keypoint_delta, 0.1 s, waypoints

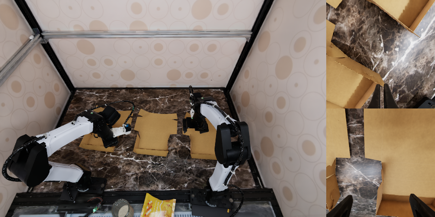R 174 791 473, -7 100 2, 100 7 0, 87. L -241 797 398, 16 99 4, 45 -4 -89, 6. Camera 887, 1 78 62, 100 -1 0

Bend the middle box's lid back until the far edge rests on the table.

R436503540496501510508500485 L580499487500499522521492516
